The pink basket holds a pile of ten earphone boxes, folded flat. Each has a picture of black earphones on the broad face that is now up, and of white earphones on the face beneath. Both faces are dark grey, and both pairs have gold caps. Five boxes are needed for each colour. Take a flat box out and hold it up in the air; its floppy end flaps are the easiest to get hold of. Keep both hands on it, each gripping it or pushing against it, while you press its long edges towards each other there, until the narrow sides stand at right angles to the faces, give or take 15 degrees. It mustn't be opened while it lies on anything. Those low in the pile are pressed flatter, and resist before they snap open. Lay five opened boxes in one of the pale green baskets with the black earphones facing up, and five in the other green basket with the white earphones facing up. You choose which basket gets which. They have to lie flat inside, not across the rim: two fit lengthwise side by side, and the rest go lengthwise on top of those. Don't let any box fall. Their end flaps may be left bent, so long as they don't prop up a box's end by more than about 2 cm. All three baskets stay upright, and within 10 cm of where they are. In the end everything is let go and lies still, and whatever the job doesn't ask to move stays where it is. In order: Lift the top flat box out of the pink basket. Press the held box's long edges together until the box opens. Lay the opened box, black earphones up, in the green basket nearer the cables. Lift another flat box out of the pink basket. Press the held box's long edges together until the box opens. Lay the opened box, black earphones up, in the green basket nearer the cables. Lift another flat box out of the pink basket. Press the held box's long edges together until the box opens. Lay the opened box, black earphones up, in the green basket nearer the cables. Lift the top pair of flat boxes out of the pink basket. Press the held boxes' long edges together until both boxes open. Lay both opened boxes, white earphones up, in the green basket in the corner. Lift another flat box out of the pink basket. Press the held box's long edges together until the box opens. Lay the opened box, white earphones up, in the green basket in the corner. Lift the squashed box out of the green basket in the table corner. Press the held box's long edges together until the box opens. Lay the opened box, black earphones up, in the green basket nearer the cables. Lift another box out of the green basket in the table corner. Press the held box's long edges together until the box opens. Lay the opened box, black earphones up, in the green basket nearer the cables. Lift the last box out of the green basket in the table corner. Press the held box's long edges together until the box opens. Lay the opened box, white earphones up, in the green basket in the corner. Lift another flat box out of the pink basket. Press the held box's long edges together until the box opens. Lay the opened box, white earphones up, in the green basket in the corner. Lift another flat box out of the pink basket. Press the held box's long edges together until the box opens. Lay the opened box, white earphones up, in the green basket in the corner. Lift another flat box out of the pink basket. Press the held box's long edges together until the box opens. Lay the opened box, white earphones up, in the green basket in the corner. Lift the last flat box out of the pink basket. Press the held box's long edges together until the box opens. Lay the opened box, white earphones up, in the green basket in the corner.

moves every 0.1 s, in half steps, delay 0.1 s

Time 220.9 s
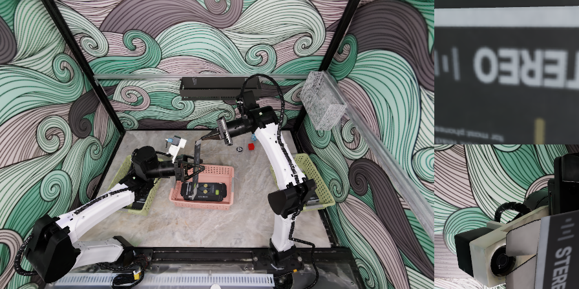C549 R481617362405530487531569435001 L484636349599503515513435425093

L495514497494504499500
L495514497
L496514498
L498512499
L499508502
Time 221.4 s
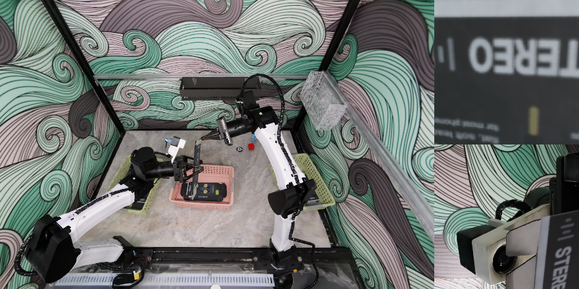C549 R481617362405530487531569434001 L484636348599502513511434425093

L499504502
L501504503
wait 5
L499500502501500498495
L498500499501502498495
L499500497501506494492
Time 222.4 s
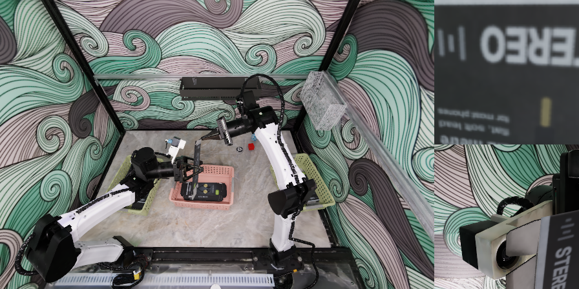C549 R481617362405530487531569434001 L484637348599502512511434426090

L503498495499510490492
L507496492498516487492
L511494488497518485495
L508490486497520485492
L505488487495518484492
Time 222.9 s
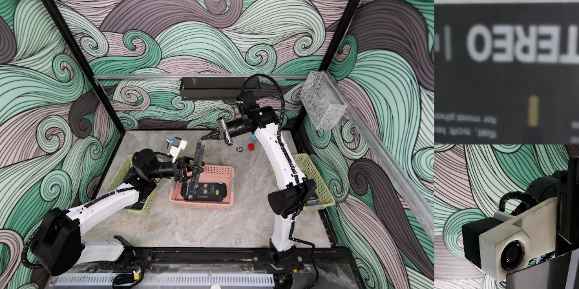C549 R481617363405530487531569435001 L485636347600495504500433425082

L502486485497518485492
L498488487496514486492
L496490491496510491492
L496492495497506494492
L497496496497504496492
